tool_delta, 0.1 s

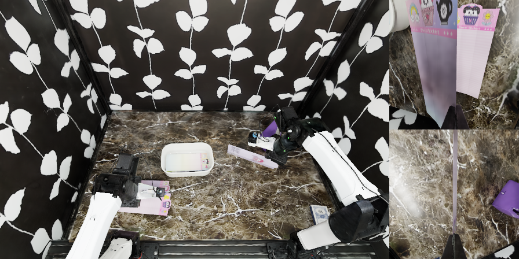R 300 666 417, -15 97 20, 40 -13 91, 0. L -206 737 293, 0 96 28, -2 28 -96, 3. Camera 878, 1 77 64, 100 -2 0

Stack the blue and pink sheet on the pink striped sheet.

R500500500 L495520529508502507497
